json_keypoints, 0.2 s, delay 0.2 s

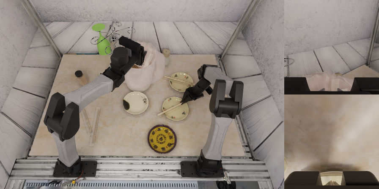R 352 -249 33, -19 37 -91, -88 -48 -1, 6. L 513 -21 274, 85 -53 -3, -53 -85 0, 24. Camera -82 -18 866, 51 0 -86, 0 -100 0
{"right": {"points": [375.1, -293.4, 142.1, 363.4, -242.9, 33.0, 340.5, -255.3, 32.9]}, "left": {"points": [411.7, 42.8, 277.3, 501.5, -39.8, 273.8, 525.1, -2.1, 273.7]}}

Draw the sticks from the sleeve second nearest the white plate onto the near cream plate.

{"right": {"points": [374.1, -293.2, 136.0, 368.2, -238.5, 27.3, 330.7, -258.7, 27.5]}, "left": {"points": [412.3, 42.2, 276.1, 501.6, -41.0, 271.9, 525.4, -3.5, 271.8]}}
